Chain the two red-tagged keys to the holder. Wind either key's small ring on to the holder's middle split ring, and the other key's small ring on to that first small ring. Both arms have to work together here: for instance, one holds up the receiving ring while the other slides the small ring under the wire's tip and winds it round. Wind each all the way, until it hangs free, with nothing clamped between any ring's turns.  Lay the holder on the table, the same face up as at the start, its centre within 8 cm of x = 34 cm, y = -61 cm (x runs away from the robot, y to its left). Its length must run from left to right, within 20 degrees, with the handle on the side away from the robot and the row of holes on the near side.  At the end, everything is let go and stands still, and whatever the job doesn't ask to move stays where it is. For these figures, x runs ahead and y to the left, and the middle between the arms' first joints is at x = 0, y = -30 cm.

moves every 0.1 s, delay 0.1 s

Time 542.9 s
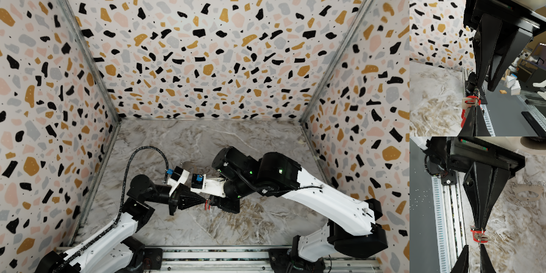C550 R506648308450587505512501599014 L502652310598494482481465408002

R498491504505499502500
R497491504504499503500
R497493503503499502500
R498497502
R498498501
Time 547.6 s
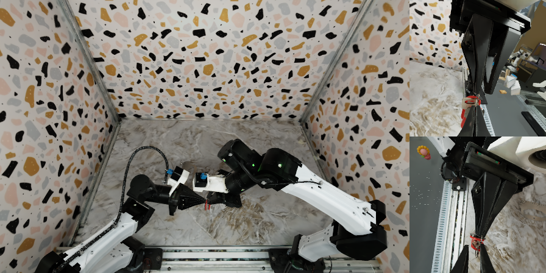C550 R504648309439579492493505600014 L502652310598494482481465408002

R501502503
R501502501
hold
hold
hold
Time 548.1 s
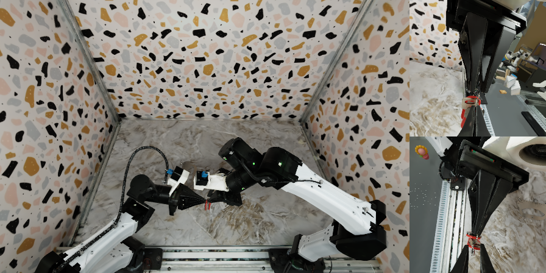C550 R505648310439579493494504600014 L502652310598494482481465408002

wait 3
R500501499
R500501499500500499494
R500501499500500499494
R500501499500500499491
R500501499500500499494
hold
hold
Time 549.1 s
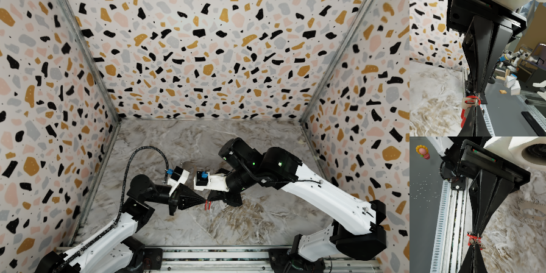C550 R505648310439579492493505600002 L502652310598494482481465408002

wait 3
R500498501500501507499 L500497500
R500496501500502515499 L500495501
R499494499500503522499 L500493501500501500499
R498488499500503526499 L500488501
R498485499500504528499 L499485500504502498499
R497482499500503529499 L499482501504502498499
